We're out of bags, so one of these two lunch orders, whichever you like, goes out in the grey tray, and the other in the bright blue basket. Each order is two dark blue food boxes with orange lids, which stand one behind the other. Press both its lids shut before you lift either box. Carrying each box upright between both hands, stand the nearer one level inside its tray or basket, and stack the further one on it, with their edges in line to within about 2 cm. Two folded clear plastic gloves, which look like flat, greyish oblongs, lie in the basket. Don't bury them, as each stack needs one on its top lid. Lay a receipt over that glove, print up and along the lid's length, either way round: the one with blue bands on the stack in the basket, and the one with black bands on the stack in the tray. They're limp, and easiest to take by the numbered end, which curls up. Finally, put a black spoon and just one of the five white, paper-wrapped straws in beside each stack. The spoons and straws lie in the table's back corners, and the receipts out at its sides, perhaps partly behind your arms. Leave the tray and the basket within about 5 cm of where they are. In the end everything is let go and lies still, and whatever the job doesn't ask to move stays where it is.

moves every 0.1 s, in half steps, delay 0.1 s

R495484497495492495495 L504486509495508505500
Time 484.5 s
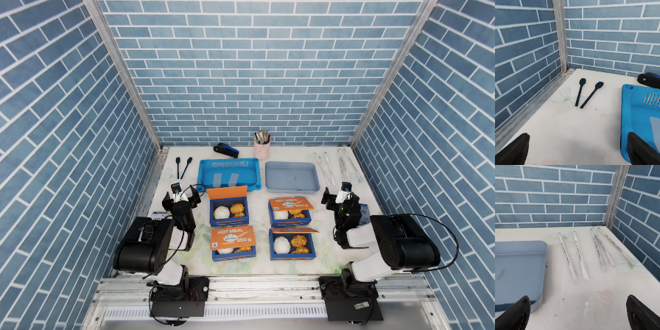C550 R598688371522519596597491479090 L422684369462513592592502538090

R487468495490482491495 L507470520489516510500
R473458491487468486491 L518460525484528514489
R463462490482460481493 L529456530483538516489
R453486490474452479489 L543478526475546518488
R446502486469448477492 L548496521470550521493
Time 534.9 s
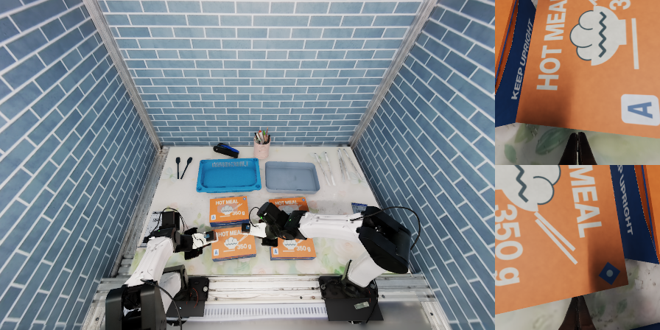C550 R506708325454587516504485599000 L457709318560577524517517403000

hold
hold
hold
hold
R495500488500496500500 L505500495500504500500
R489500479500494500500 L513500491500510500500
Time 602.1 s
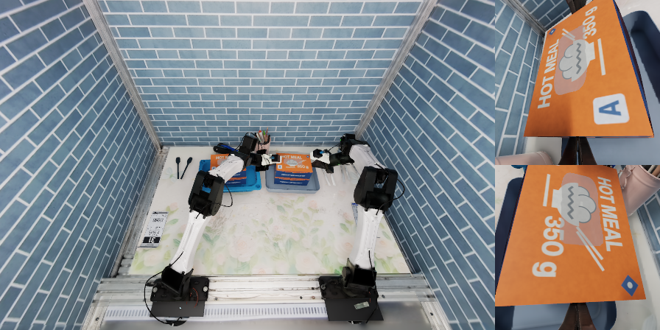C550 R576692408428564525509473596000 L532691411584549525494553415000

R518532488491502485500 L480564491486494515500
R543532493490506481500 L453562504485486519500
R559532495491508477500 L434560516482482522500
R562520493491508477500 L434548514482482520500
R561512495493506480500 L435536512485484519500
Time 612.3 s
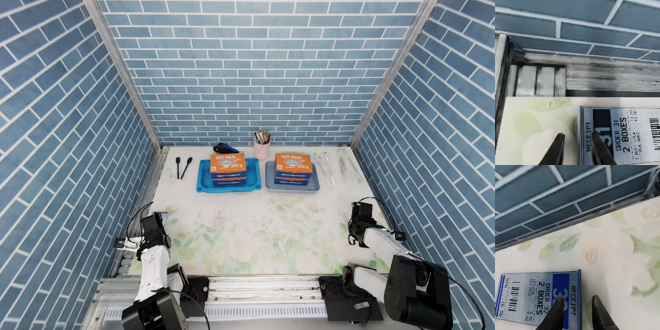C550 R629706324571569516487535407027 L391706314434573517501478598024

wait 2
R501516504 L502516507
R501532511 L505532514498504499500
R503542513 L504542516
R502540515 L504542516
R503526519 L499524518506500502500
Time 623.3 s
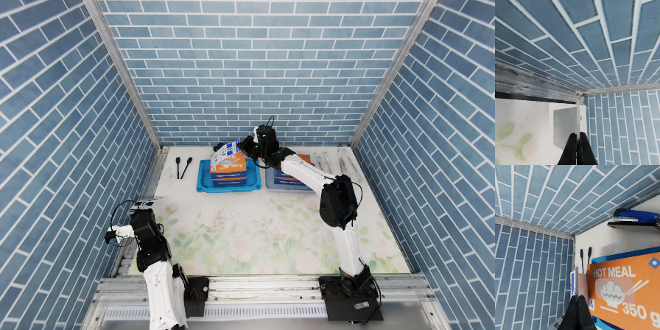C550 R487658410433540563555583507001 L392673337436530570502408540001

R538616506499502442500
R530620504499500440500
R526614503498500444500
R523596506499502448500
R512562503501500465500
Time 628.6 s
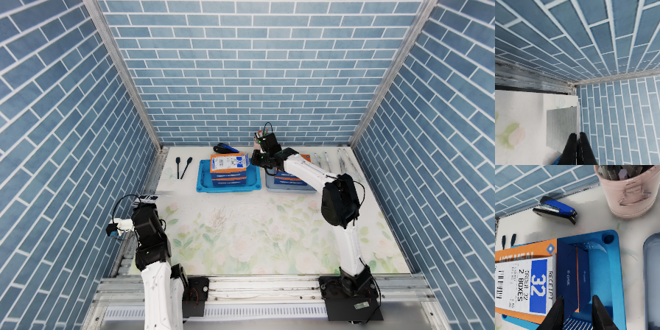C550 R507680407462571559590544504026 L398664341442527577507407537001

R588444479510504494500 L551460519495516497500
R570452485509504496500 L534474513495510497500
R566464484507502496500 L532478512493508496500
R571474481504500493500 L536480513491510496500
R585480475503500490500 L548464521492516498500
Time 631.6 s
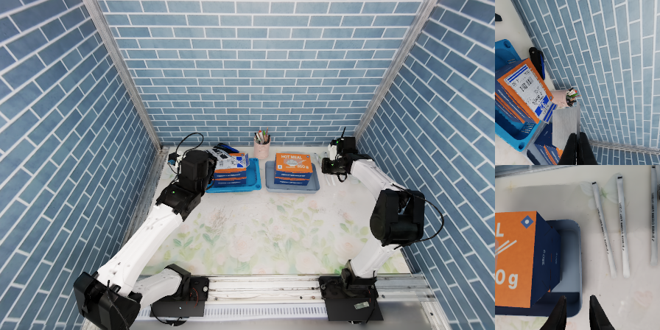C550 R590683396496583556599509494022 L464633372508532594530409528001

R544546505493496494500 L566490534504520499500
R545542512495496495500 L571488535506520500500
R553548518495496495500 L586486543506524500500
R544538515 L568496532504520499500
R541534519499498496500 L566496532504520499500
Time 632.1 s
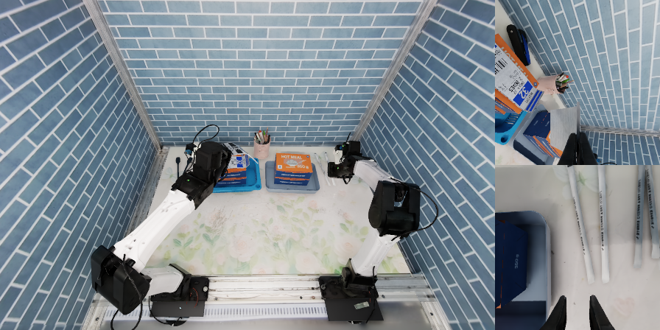C550 R602696398500587549600504492022 L479633380522532592532408524001

R540530523502498494500 L572492533506522500500
R548538529502498494500 L588488542506526500500
R540532521 L571494531506522500500
R526536513 L569502530504522499500
R510536509 L572500531504522499500
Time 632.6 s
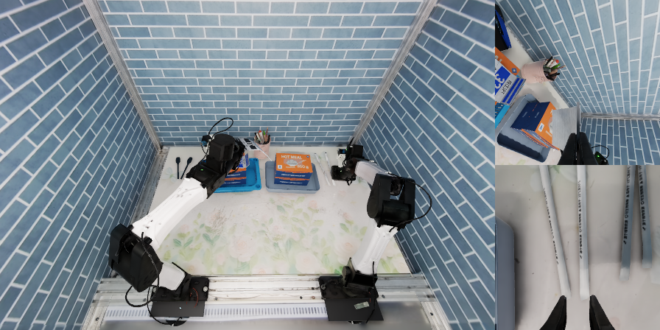C550 R609704401503588547600501493022 L490632386531531590534408520001

R504546509 L589498540506526500500
R500546500 L572502531506522500500
R498536493 L571510529504522501500
R498518493 L574510532504524501500
R500506494 L589508540506526500500
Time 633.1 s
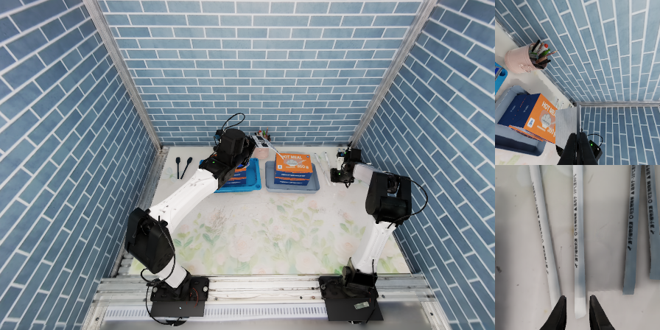C550 R611710403504587549600500494022 L504633393543531585536408515001

R498506491 L572512527504522499500
R497508489 L570522526504522501500
R497510489 L573522527504524499500
R497508489 L586520537506526500500
R498502493 L570522526504522499500
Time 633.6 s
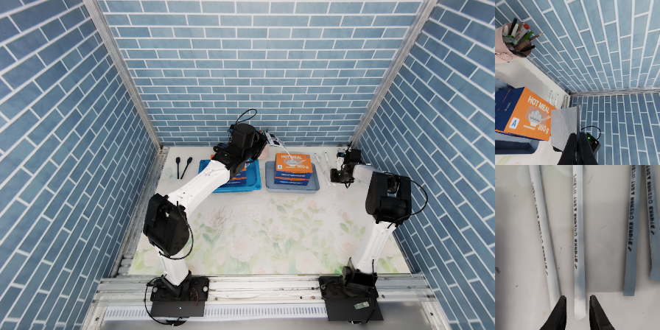C550 R610711403503587549600500494022 L515636399553530579537408510001

L572528525504524501500
R498496499 L573528527504524499500
R498496499 L586526535506528500500
R498496499 L568530524504522501500
R500496500 L571538522504524501500
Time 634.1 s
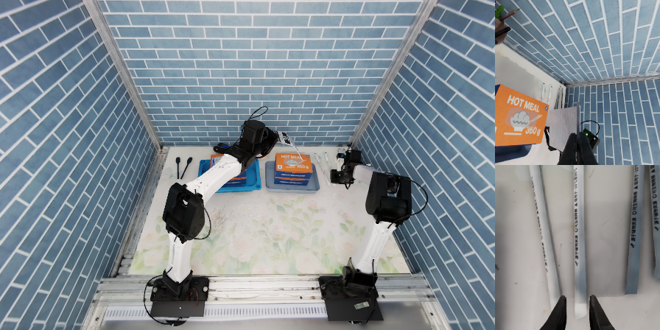C550 R610712402502587549600501494022 L528639405563529572537407505001

R500494500 L573538523504524501500
R500496500 L585538532504528501500
R500496500 L572568525502524507500
R500496500 L556598517498520514500
R500496500 L520616509497512526500
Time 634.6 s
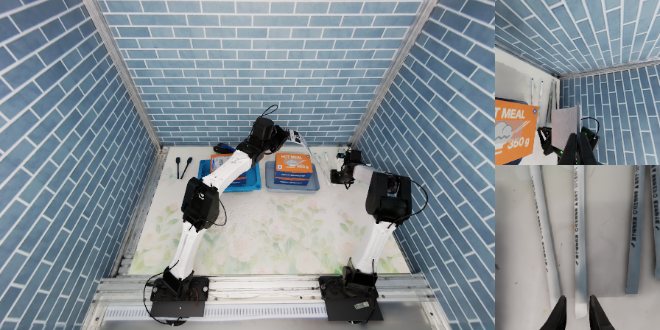C550 R610712402502587549600501494022 L542646411572527564537407497001

R500496500 L495614511500508533500
R500496500 L488582507501504527500
R499494502 L474584504501504535500
R499494502 L462600504501500546500
R499494502 L453618506498498555500
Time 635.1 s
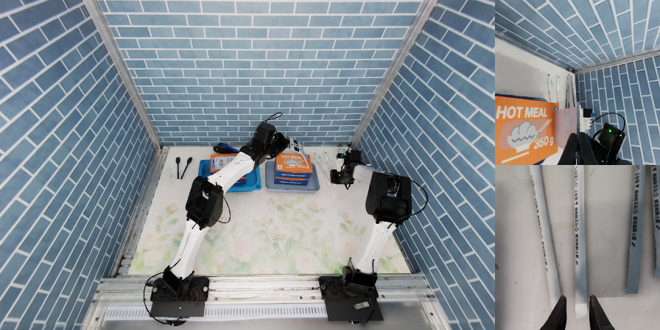C550 R610712402502587548600501494022 L542655411571535561549413493001

R501494502 L448626509498496562500
R501494502 L452626508498496564500
R499494502 L457630507499496566500
R499496502 L465622507498498562500
R501496502 L467608506499498558500
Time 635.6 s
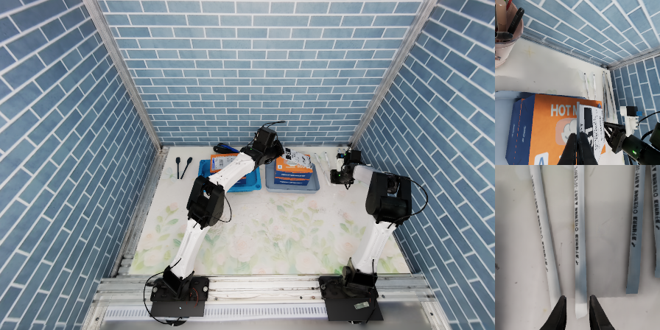C550 R610712402502587549600501494022 L534671412554556563576435492001

R499496502 L476580504499498543500
R500498500 L485558500499498529500
L492544498497498518526
L494538500499498512526
L496536501497500510517
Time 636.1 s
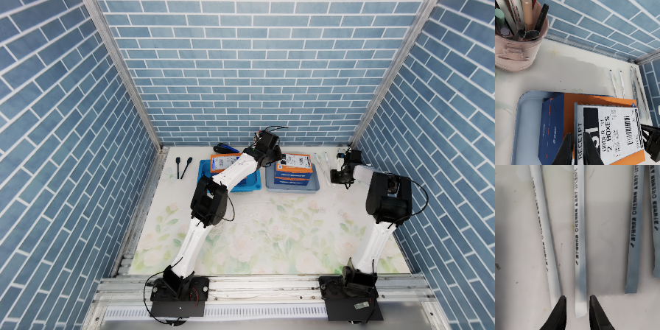C550 R610711402502587549600501494022 L532677413546563563584447492017

L496536501497500510500
L496536501497500510500
L496534499496498507500
L498530499497500505500
L499520498
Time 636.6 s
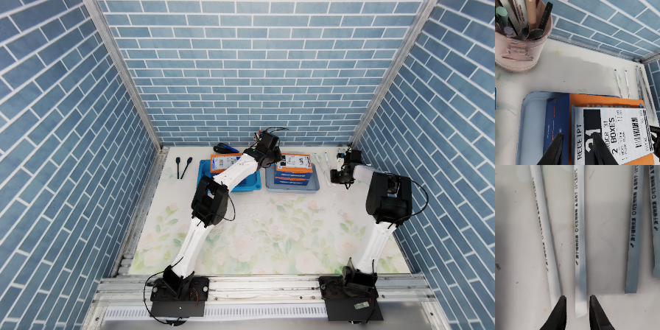C550 R610711402502587549600501494022 L531679413543564564586449492025

L488496499
L477480502498498501500
L477476502
L479464501
L478448507
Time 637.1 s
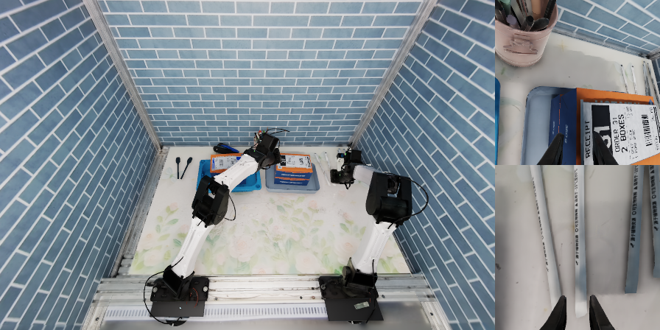C550 R610711402502587549600501494022 L530682412542567561587452494025

L475442508505498495500
L475438508505498495500
L478438505506500493500
L481430503506500493500
L483424504506500491500
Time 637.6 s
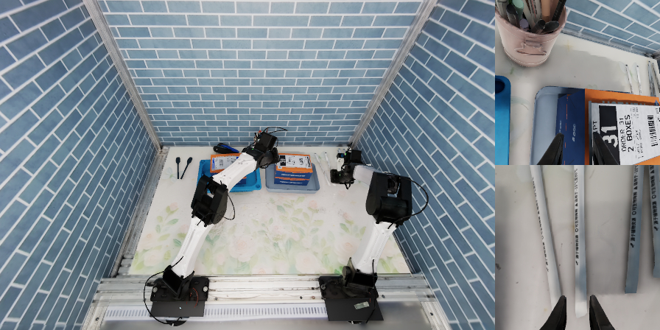C550 R610711402502587549600501494022 L527682412540569561588454495025

L483416504508500492500
L484420504509500490500
L487426503509500490500
L489428501509502490500
L492428500509502490500
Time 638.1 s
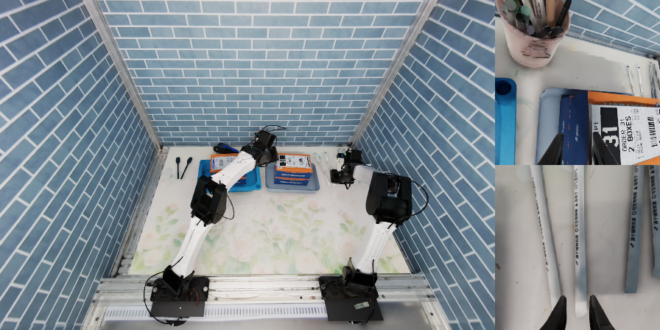C550 R610711402502587549600501494022 L526680413539569561589454495025

L492428500509502490500
L492428500509500490500
L491432502509500490500
L496452501506500493500
L502480501
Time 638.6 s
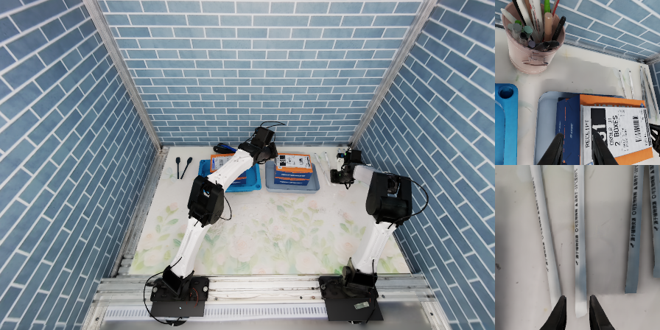C550 R610711402502587549600501494022 L525671413542565564587451493025

L504506501
L502520499
L502522499
L502520501
L502518501
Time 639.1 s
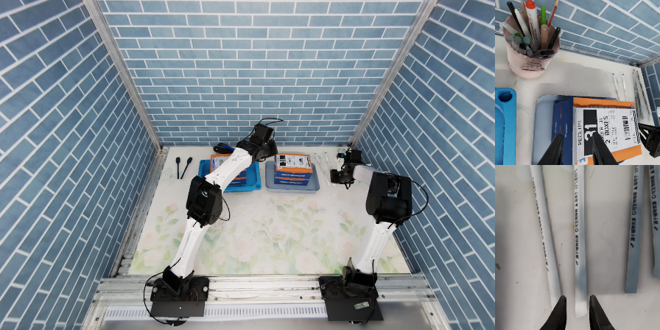C550 R610711402502587549600501494022 L525669413543564564586450493025

L504518501
L504516501
L504516501
L502516501
L502514501
L502508501
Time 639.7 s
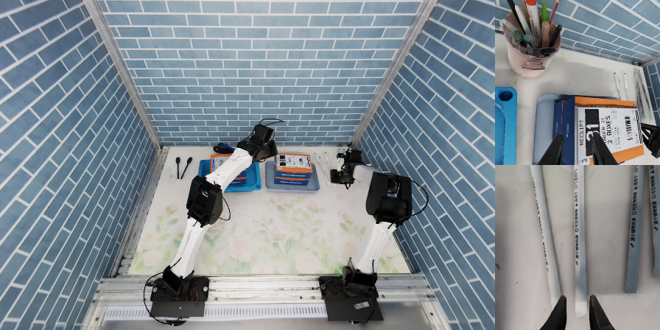C550 R610711402502587549600501494022 L525670413542565563587451493025

hold
hold
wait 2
L471488501499498502500
L442480501498496506500
L442478499498496508500
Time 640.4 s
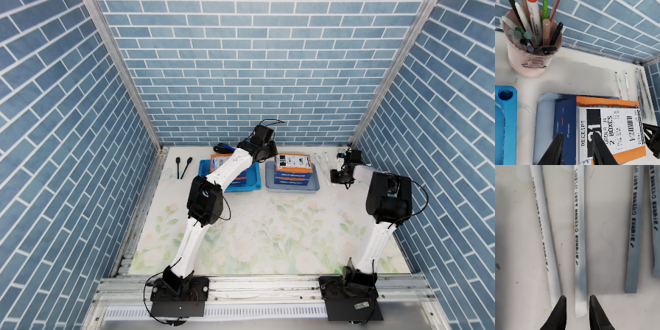C550 R610711402502587549600501494022 L524671413542566563587451494025

L420466498499496510500
L413444492501498511500
L406432488503498511500
L400426486505498512500
L398436486503498513500
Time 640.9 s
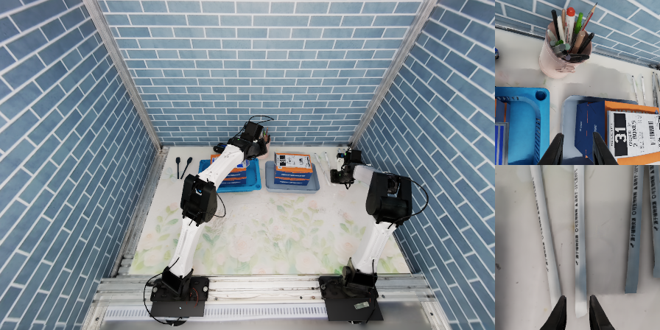C550 R610711402502587549600501494022 L510670415535570562590456500025

L399448482500500515500
L401460483498500514500
L400466480498500514500
L400466480498500514500
L400466480498502514500
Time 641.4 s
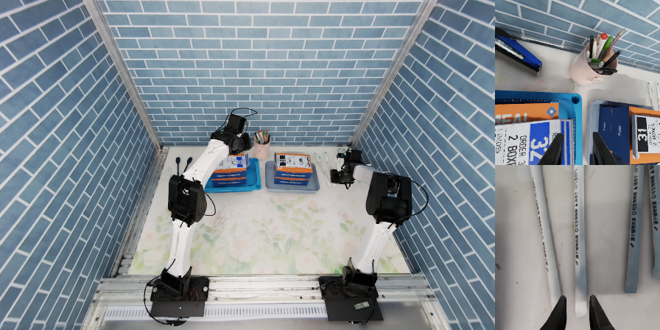C550 R610711402502587549600501494022 L492665416527573563592462504025

L402466481498502514500
L402470479498502514500
L403474477498502514500
L405476477498502514500
L407476478499502512500
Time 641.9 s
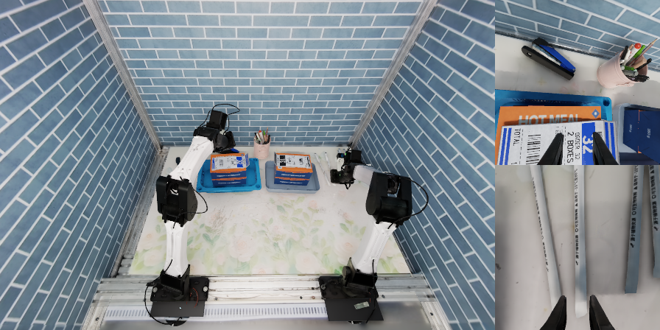C550 R610711402502587549600501494022 L472664417519576562595469508025

L407476478499502512500
L407476478497502512500
L407476478496502514500
L409476478498502514495
L410476481501504513495
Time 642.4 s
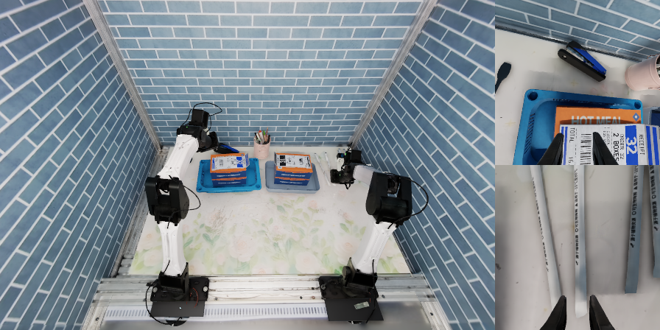C550 R610711402502587549600501494022 L453665416512580559596476513025

L411474483501504513500
L413486484501502513500
L417500485499502512500
L423510486499502512500
L429530488497504512500
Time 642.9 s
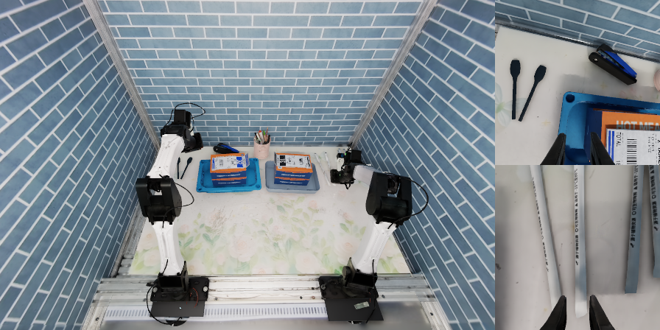C550 R610711402502587549600501494022 L435667416505582557597483516021

L432542491497502512500
L437546496499502512500
L440552499499502512500
L441556503499502512500
L439564505499500512500
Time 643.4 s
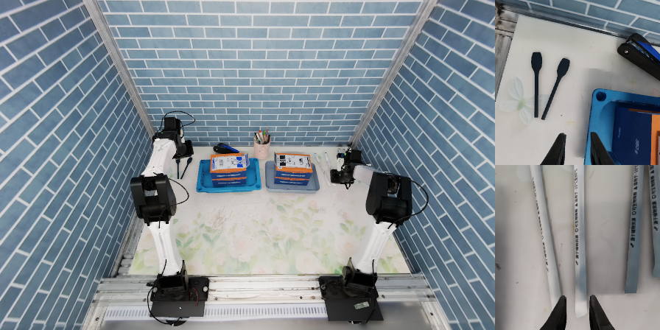C550 R610711402502587549600501494022 L423677414500585553598489518021

L437574504497500512500
L435582504495498513500
L435580504495498513500
L437578504496500514500
L444574502497500512500
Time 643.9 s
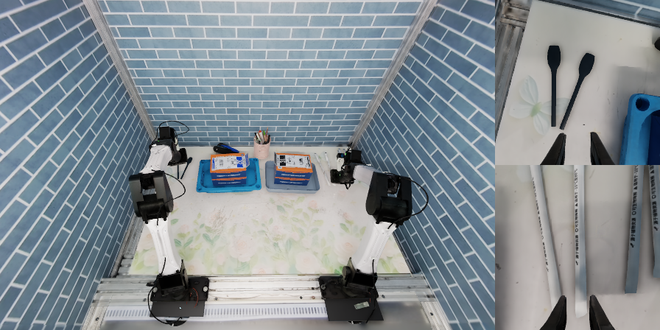C550 R610711402502587549600501494022 L412691414495587550598494521021

L450566501497500512500
L458556502497500510500
L471548501500500508500
L480542497500502506500
L485538496498502506500
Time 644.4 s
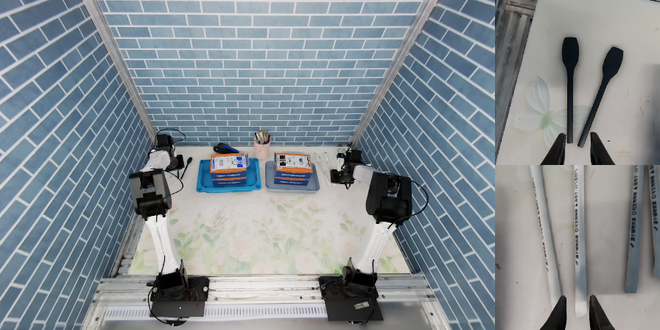C550 R610711402502587549600501494022 L405703415492587548598497522021

L486534496
L486530496
L487530493
L487530493
L486532490
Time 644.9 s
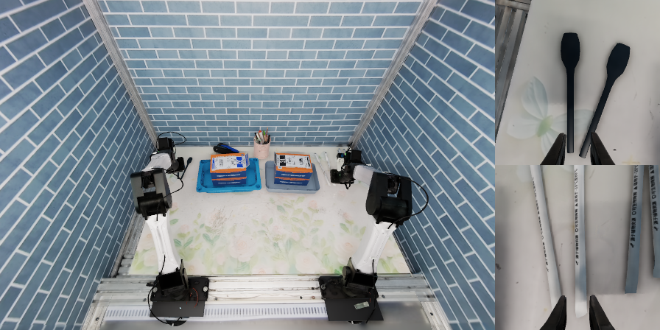C550 R610711402502587549600501494022 L405707415491587548598498521021

L486530490
L486524490
L488516491
L490514491
L490512489
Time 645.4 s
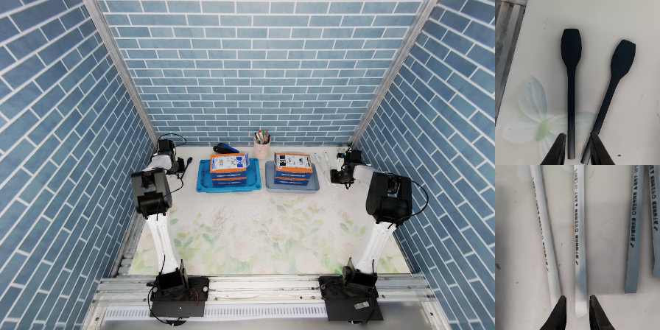C550 R610711402502587549600501494022 L404709416491587548598498521021

L490514489
L490512489
L493504494
hold
hold
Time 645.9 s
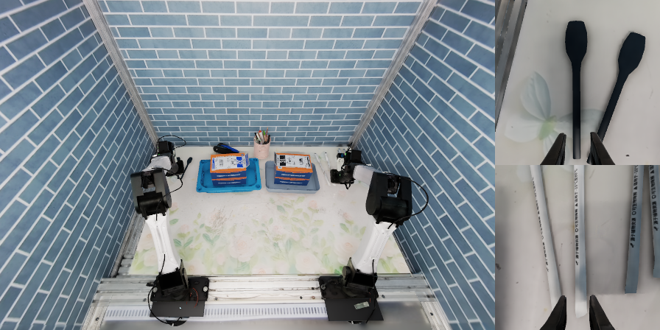C550 R610711402502587549600501494022 L403711414490588547598500521021

hold
hold
R502512499499498498500 L500510500
R505524495 L496520501
R505530495 L496528501
R505538497 L496532501
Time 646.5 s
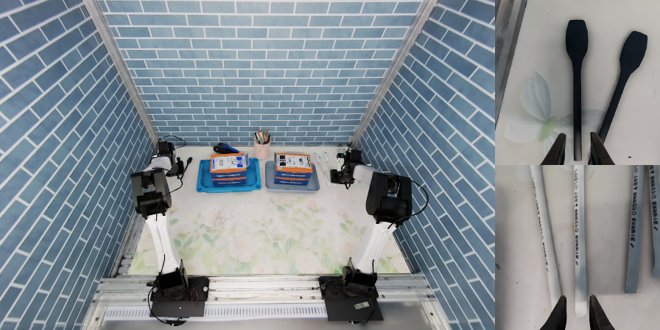C550 R610712402502587549600501494022 L403712414490587548598500521021

R504540499 L498532501
R506542500 L499528502
R505542497 L499518502
R503542495 L499510502
R503540495494498500500 L499506502
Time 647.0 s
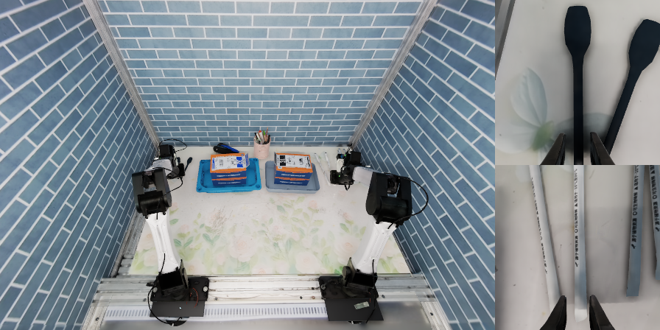C550 R610712402503586551600500494022 L403717414490587547598500521021

R504540493494498500500 L499506502
R504542493494498500500 L499506502
R504536493494498500500 L500506500
R502522494496498499479 L500506500500500500479
R500500500500500500500 L500500500
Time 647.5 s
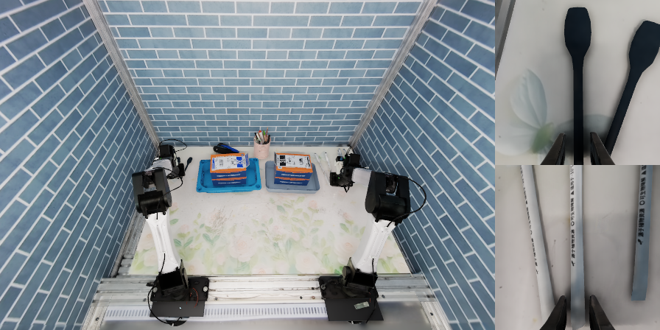C550 R611717401502587549600501494015 L402717414489587548598500521014

R500500500500500500515 L500500500500500500515
R500500500500500500518 L500500500500500500516
R500500500500500500513 L502500501500500500512
L502500501
hold
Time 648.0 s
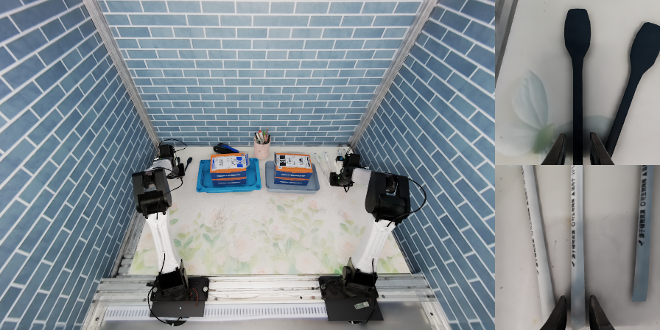C550 R611717402502587549600501494022 L402717414489587548598501521021

R500500500500500500493 L502500499500500500493
R500500500500500500493 L500500500500500500493
hold
hold
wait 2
R500500500500500500486 L502500501500500500485
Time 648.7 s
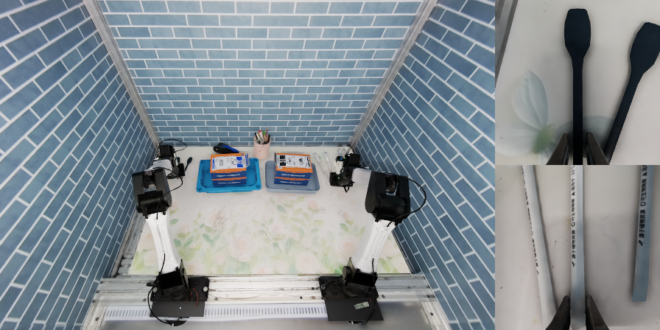C550 R611717402502587549600501494015 L402717414489587548598501521015

R500500500500500500486 L502500501500500500485
R500500500500500500495 L501500498500500500494
L500500500500500500494
L502500501500500500494
hold
R500478500 L501476498
R501454498 L501454498
R499432498 L501432498
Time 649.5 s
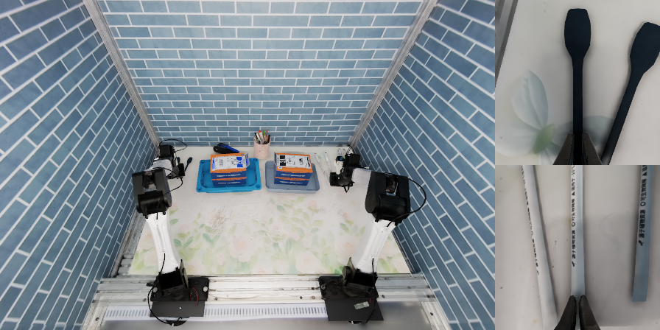C550 R611717402502587549600501494005 L402717414489587548598501521006

R501410498 L501410498
R500416500 L502414501
R501428504 L501420504
R501448504 L498430506508500502494
R501460502 L498440508508500502494
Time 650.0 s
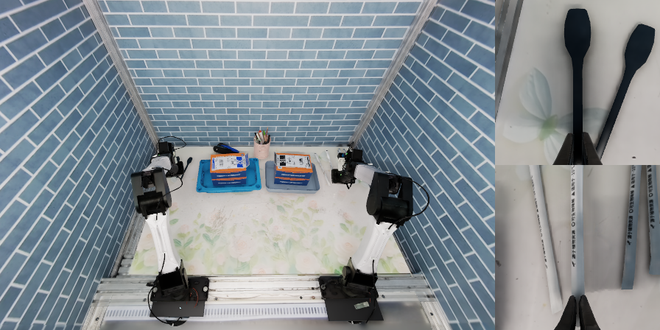C550 R611710401502588547600501494005 L403713413490589545598501521006

R500458506 L499440510508500502494
R502458509507500498496 L499440512510500503494
R501466511507500498496 L497444512510500503494
R502482507 L498458508508500502494
L499482504
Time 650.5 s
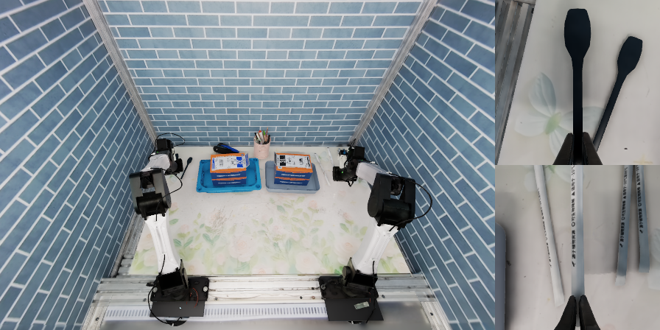C550 R611704402503587550600500494005 L402705415489587548598501521006

R499508498 L501504498
R499508498 L502516494
R498508499 L501514496
R498506499 L501514498
R498506499 L501514498
R498506499 L501512498
R498506499 L501512498
R500506500 L501512498
R501506498 L501512498
R500506500 L501512498
R498506499 L501512498
R500506500 L501512498
R500506500 L501512498
R501506498 L501510498
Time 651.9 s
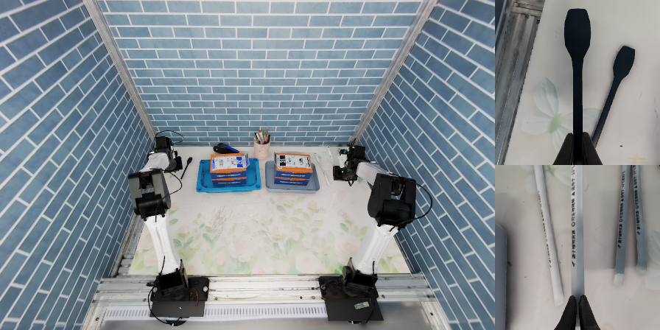C550 R611704402503587549600500494005 L402704415489587549598501521006

R500506500 L501508498
R500506500 L501504498
R500504500
R500504500
R500504500
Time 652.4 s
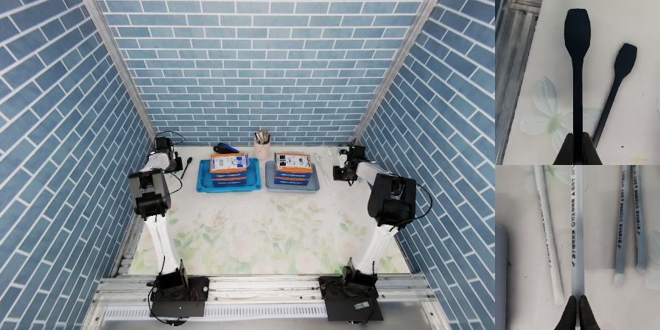C550 R611705402503587549600500494005 L402705414489587548598501521006

hold
hold
hold
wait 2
R483478485501490498496
R469458469501482496496
